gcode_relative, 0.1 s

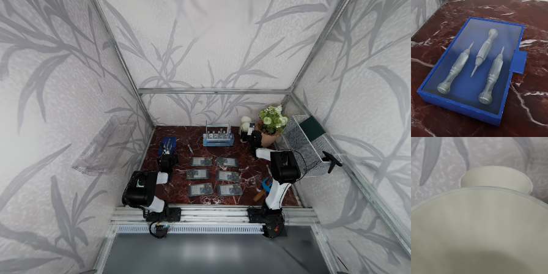R 551 -270 159, 96 1 -26, 1 -100 0, 77. L 370 339 80, 85 28 -44, 29 -96 -5, 94. Camera -111 53 895, 63 1 -77, 1 -100 0

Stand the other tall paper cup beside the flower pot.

T1 G91 G1 X-0.2 Y0.1 Z-7.3 A-0.1 B0.2 C0.1 S75.6
